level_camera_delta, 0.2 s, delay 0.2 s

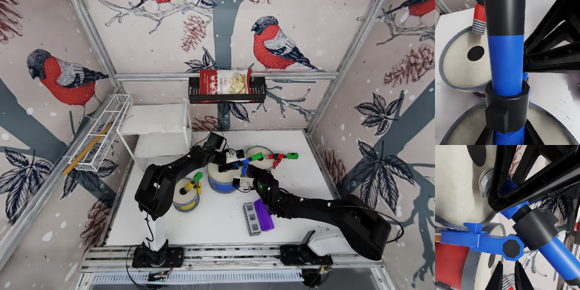R 159 712 464, -20 28 94, -6 -96 27, 14. L 88 721 487, 75 64 13, 0 20 -98, 29. Camera 879, 0 76 65, 100 0 0

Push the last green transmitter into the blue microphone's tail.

R500500500500500500499 L503497501501501498471
